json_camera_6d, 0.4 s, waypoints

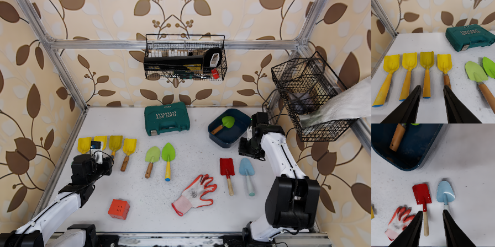R 261 131 875, -6 41 91, 97 23 -5, 38. L -351 152 887, 6 -33 94, 100 4 -5, 46. Camera 889, -1 -64 -76
{"right": {"position": [0.261, 0.131, 0.875], "rotation": [0.231, -0.881, 0.412, 0.971, 0.233, -0.045], "gripper": 0.038}, "left": {"position": [-0.351, 0.152, 0.887], "rotation": [0.023, -0.943, -0.333, 0.998, 0.041, -0.046], "gripper": 0.046}}

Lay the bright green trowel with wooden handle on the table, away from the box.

{"right": {"position": [0.212, 0.026, 0.985], "rotation": [0.685, -0.692, 0.227, 0.726, 0.676, -0.128], "gripper": 0.043}, "left": {"position": [-0.351, 0.151, 0.887], "rotation": [0.022, -0.943, -0.333, 0.998, 0.040, -0.045], "gripper": 0.046}}
